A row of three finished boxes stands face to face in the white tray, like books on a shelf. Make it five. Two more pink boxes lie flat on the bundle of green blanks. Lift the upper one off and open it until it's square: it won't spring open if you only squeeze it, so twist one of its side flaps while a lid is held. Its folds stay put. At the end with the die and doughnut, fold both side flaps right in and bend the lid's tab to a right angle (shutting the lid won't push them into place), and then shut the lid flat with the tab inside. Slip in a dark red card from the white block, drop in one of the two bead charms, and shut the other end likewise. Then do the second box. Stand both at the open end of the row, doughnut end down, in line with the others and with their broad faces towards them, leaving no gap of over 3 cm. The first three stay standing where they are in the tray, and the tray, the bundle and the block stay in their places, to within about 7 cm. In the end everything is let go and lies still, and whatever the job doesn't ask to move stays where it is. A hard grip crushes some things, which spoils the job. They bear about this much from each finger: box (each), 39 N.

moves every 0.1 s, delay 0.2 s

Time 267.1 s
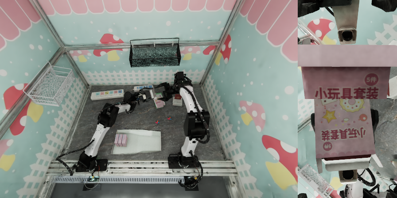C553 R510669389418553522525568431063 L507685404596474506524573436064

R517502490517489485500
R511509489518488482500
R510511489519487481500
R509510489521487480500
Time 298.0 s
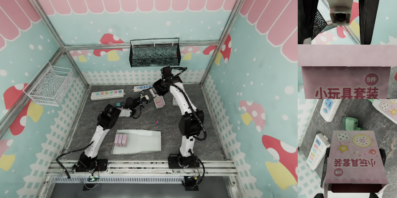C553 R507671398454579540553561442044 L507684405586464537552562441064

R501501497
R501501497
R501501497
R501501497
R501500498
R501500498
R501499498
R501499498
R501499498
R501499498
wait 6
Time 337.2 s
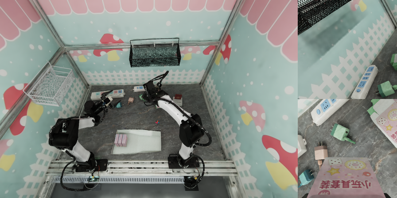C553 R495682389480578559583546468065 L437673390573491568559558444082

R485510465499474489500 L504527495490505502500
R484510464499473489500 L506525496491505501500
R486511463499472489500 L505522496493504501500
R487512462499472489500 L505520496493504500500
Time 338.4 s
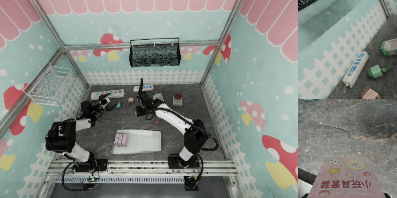C553 R483688363465585539590519539065 L433680387574501567557553437082

R496513460501471493500
R496512460501471493500
R497513460500471493500
R498512459500471493500
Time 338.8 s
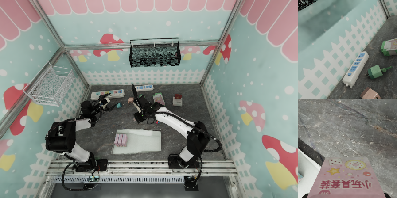C553 R480691352461587530575511565065 L433680387574501567557553437082

R500513458500470494500
R501514458501470494500
R502513458501470495500
R502513458500470495500
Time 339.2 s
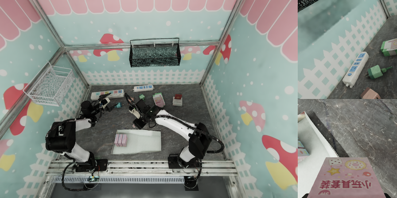C553 R479692343459589522558506581065 L433679387574501567557553437082

R503511468499479496500
R504511470499480497500
R505511471499481497500
R506511470499481497500
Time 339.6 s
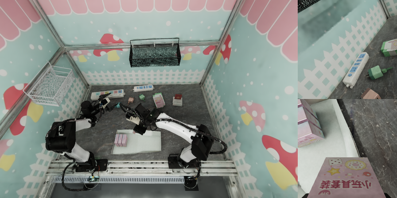C553 R478694335458590515536502593065 L433679387574501567557554437082

R505509475498486498500
R505509477497488498500
R505510479497489498500
R506510478497489497500
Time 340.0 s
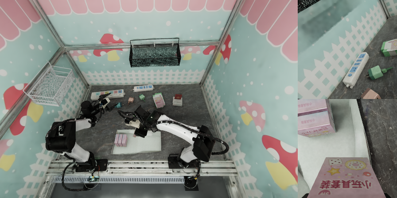C553 R478695330457590510521499598065 L433679387574501567557554437082

R506510477497489497500
R506509477497489497500
R507510477497489498500
R507510480496491498500
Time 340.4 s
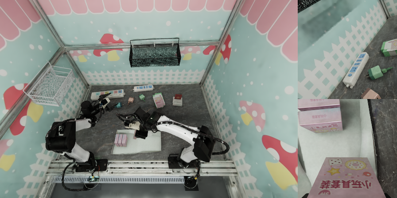C553 R478695327457590507511498599065 L433679387574501567557554437082

R507509484496494498500
R505508486496496498500
R505508487496497498500
R505508487496498498500
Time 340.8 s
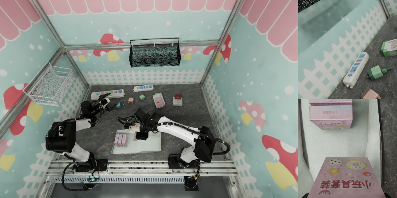C553 R479696325457590505506497600065 L433679387574501567557554437082

R505508487496498498500
R505506489496498498500
R503503493497499499500
R502501497
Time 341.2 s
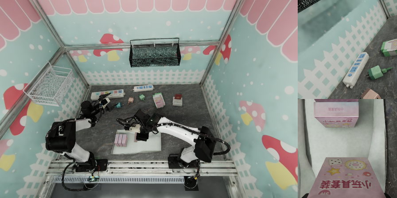C553 R479697323458591503504499600065 L433679387574501567557554437082

hold
hold
hold
hold
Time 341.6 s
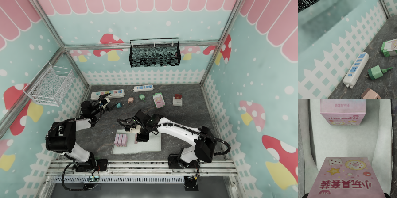C553 R480698322458591501503501600065 L433679387574501567557554437082

hold
R488508500500500492500
R476516500500499484500
R466521501501498479500
R468520505503500479500
R479515507504502482500
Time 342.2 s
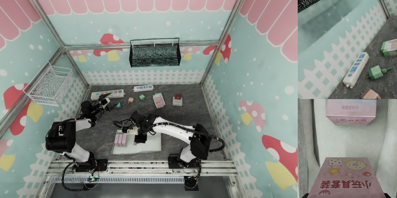C553 R473702320469595497499503600065 L433679387574501567557554437082

R486511507504502485500
R490510507503502488500
R491510506503502489500
R493510505503502491500
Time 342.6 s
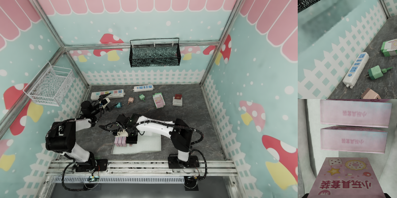C553 R466705320482598497498502600065 L433679387574501567557554437082

R495507505503502493500
R496506505502502495500
R494506505502502496500
R492507505502501496500
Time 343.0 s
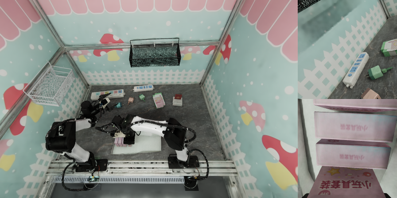C553 R464707320487599498498502600065 L433679387574501567557554437082

R491508505503501497500
R492507505503501497500
R495505505503501497500
R495503506503501498500
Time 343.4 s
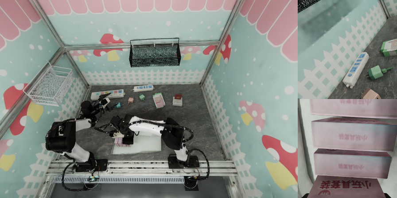C553 R462709320488599497498502600065 L433679387574501567557554437082

R496503506503501498500
R497503506503501498500
R497503506503501498500
R498503504
